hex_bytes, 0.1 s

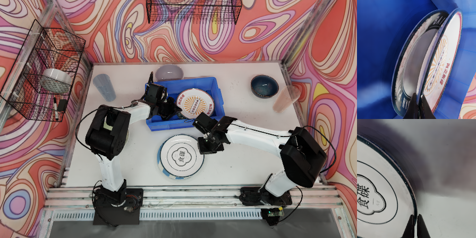R 106 845 298, -18 98 0, 97 18 13, 3. L -5 844 508, 68 66 30, 60 -75 29, 5. Camera 896, -1 88 48, 100 1 0

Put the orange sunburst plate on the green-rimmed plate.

7FC8048057F98017FFF908008008007FF7FF80CFFF
